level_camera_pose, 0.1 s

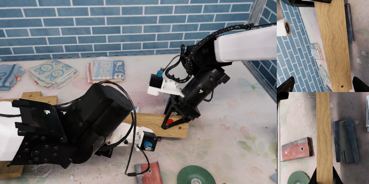R 86 473 413, -61 75 -27, 4 36 93, 18. L -49 408 369, 20 55 81, -23 83 -51, 93. Camera 561, 2 66 75, 100 -3 0
R521618353439575473504536593018 L488602342520555581477583449093

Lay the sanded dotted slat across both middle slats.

R518610353431565469502544590000 L490600346520552583481585452094
